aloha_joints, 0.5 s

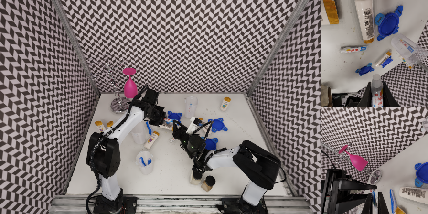R joints 51 103 40 64 26 52, 353 13 186, 91 42 1, 26 -54 -80, 5. L joints -24 103 89 -46 22 -96, 384 69 168, 27 -52 -81, 85 -27 45, 16. Camera -112 75 887, 63 2 -78, 1 -100 -2
[-0.421, 1.792, 1.550, -0.808, 0.378, -1.672, 0.17, 0.890, 1.796, 0.697, 1.121, 0.457, 0.913, 0.06]

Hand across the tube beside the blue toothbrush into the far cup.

[-0.390, 1.734, 1.578, -0.923, 0.399, -1.632, 0.36, 0.879, 1.754, 0.702, 1.008, 0.421, 0.865, 0.02]
